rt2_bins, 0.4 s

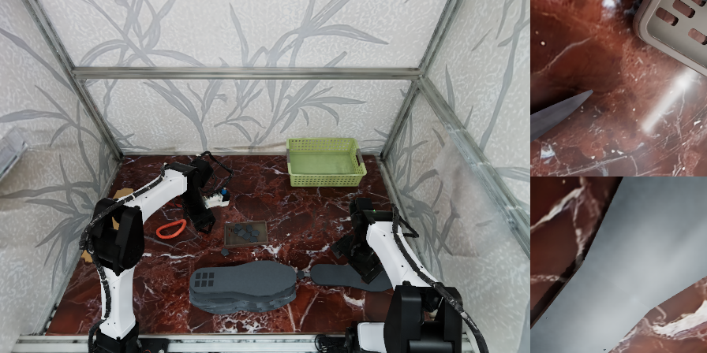R 204 -313 84, -3 0 -100, -80 -60 2, 85. L 364 148 63, -7 -8 -99, -81 -57 10, 68. Camera -124 -59 888, 64 0 -76, 0 -100 0

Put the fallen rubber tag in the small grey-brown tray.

0 128 128 121 128 129 88 22 100 105 125 136 130 166 97
